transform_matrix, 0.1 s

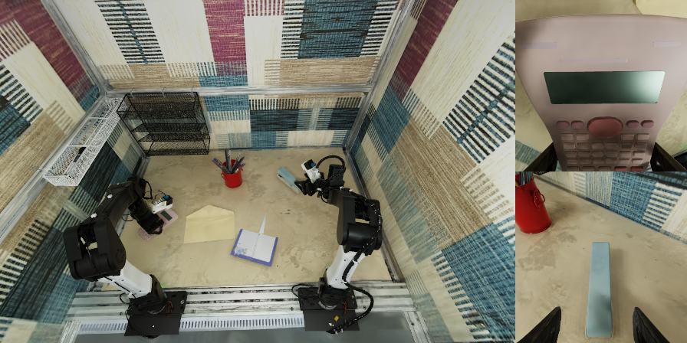R 460 -269 104, 68 56 -47, 64 -77 0, 64. L 263 365 82, -5 0 -100, -65 -76 3, 79. Camera -132 -74 906, 63 1 -78, -2 -100 -2
right matrix: 0.361 0.636 0.682 0.460 0.295 -0.772 0.563 -0.269 0.885 -0.002 -0.466 0.104; gripper: 0.064
left matrix: 0.755 -0.654 -0.052 0.263 -0.654 -0.756 0.003 0.365 -0.041 0.032 -0.999 0.082; gripper: 0.079

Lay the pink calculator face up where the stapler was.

right gripper: 0.065
left matrix: 0.833 -0.554 0.015 0.303 -0.554 -0.833 0.009 0.435 0.008 -0.016 -1.000 0.073; gripper: 0.060
